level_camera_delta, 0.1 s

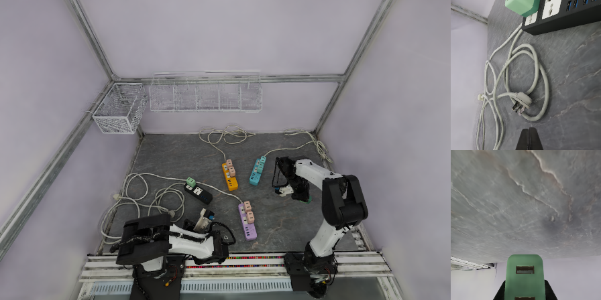R 374 810 372, 53 83 -16, 29 0 96, 26. L -167 799 257, -46 45 77, 57 81 -13, 0. Camera 884, 0 77 63, 100 0 0

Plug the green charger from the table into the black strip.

R487494502505502513474 L500500500500500500500
